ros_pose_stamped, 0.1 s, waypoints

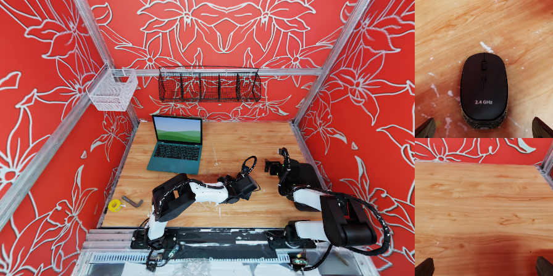R 357 -304 94, 90 -5 -42, -3 -100 6, 96. L 244 -97 49, 61 -31 -73, -48 -87 -4, 96. Camera -137 67 870, 65 0 -76, 0 -100 0
right_pose: {position: {x: 0.3572, y: -0.3035, z: 0.0944}, orientation: {x: 0.844, y: 0.003, z: 0.535, w: 0.034}}
right_gripper: {position: 0.0958}
left_pose: {position: {x: 0.2443, y: -0.0970, z: 0.0491}, orientation: {x: 0.900, y: -0.239, z: 0.357, w: 0.075}}
left_gripper: {position: 0.0964}

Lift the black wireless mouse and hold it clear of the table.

right_pose: {position: {x: 0.3573, y: -0.3035, z: 0.0945}, orientation: {x: 0.844, y: 0.003, z: 0.535, w: 0.034}}
left_pose: {position: {x: 0.2780, y: -0.1173, z: 0.0338}, orientation: {x: 0.899, y: -0.233, z: 0.362, w: 0.083}}
